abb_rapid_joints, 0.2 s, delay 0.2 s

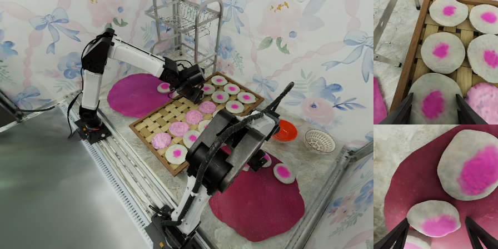R joints 3 111 78 -54 -1 6, 360 -284 34, 3 1 -100, -6 -100 -1, 92. L joints -36 117 86 -30 -28 -39, 441 77 80, 61 11 -78, 17 -99 -1, 64. Camera -20 -375 672, 41 46 -79, 74 -67 0
T_ROB_R: MoveAbsJ [3.1,111.1,77.8,-54.2,-1.0,6.2], vmax, fine, tool0;
T_ROB_R: g_MoveTo 92.1;
T_ROB_L: MoveAbsJ [-36.1,116.7,86.2,-30.0,-27.9,-38.8], vmax, fine, tool0;
T_ROB_L: g_MoveTo 64.1;

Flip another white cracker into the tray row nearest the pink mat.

T_ROB_R: MoveAbsJ [3.2,111.3,77.5,-54.0,-1.6,6.2], vmax, fine, tool0;
T_ROB_R: g_MoveTo 88.5;
T_ROB_L: MoveAbsJ [-36.1,116.7,86.0,-30.0,-27.9,-38.8], vmax, fine, tool0;
T_ROB_L: g_MoveTo 56.2;
